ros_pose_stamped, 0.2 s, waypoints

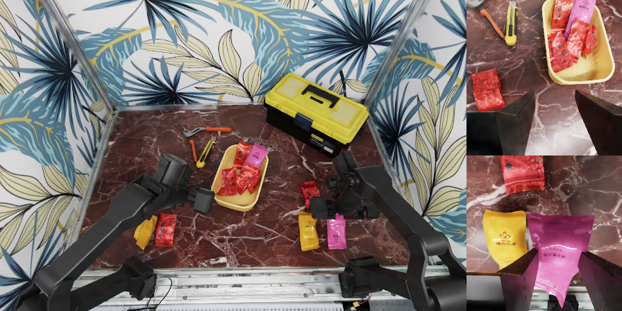R 183 -277 88, 0 -1 -100, 0 -100 1, 34. L 228 156 172, 49 -32 -81, -38 -92 13, 42. Camera -109 24 869, 55 2 -83, 0 -100 -2
right_pose: {position: {x: 0.1825, y: -0.2772, z: 0.0876}, orientation: {x: 1.000, y: 0.001, z: 0.000, w: 0.003}}
right_gripper: {position: 0.0336}
left_pose: {position: {x: 0.2283, y: 0.1561, z: 0.1720}, orientation: {x: 0.938, y: -0.164, z: 0.281, w: 0.121}}
left_gripper: {position: 0.0421}

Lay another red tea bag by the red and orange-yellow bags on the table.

right_pose: {position: {x: 0.1825, y: -0.2764, z: 0.0707}, orientation: {x: 1.000, y: -0.001, z: -0.002, w: 0.002}}
right_gripper: {position: 0.0000}
left_pose: {position: {x: 0.2485, y: 0.1149, z: 0.1558}, orientation: {x: 0.940, y: -0.155, z: 0.280, w: 0.119}}
left_gripper: {position: 0.0384}
